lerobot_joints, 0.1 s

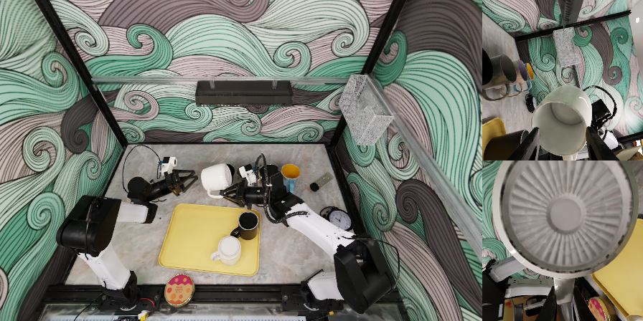R joints 30 79 48 6 -45 65, 273 -10 241, 21 94 -28, 7 -30 -95, 15. L joints -7 102 36 81 60 -92, 358 109 232, 36 -92 14, -24 5 97, 48. Camera -133 -67 898, 65 0 -76, 0 -100 0
{"right_j1.pos": 30.1, "right_j2.pos": 78.6, "right_j3.pos": 48.3, "right_j4.pos": 6.1, "right_j5.pos": -45.3, "right_j6.pos": 65.1, "right_grip.pos": 16, "left_j1.pos": -7.1, "left_j2.pos": 101.8, "left_j3.pos": 35.9, "left_j4.pos": 81.5, "left_j5.pos": 59.6, "left_j6.pos": -91.9, "left_grip.pos": 51}

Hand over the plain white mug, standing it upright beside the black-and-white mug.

{"right_j1.pos": 29.9, "right_j2.pos": 78.8, "right_j3.pos": 49.0, "right_j4.pos": 14.8, "right_j5.pos": -47.9, "right_j6.pos": 63.3, "right_grip.pos": 0, "left_j1.pos": -7.1, "left_j2.pos": 101.8, "left_j3.pos": 35.9, "left_j4.pos": 81.5, "left_j5.pos": 59.6, "left_j6.pos": -91.9, "left_grip.pos": 51}
